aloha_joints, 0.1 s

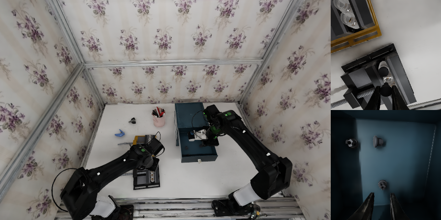R joints 18 90 86 -78 -10 -71, 272 -175 193, 9 23 -97, 100 0 9, 24. L joints -45 84 56 -51 -5 -23, 210 114 84, 21 -6 -98, -36 -93 -2, 15. Camera -114 34 904, 66 -2 -75, -5 -100 -2
[-0.788, 1.464, 0.976, -0.884, -0.091, -0.402, 0.17, 0.316, 1.576, 1.497, -1.356, -0.182, -1.238, 0.28]

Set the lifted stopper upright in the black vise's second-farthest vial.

[-0.802, 1.484, 0.979, -0.885, -0.088, -0.398, 0.13, 0.326, 1.622, 1.500, -1.366, -0.179, -1.238, 0.29]
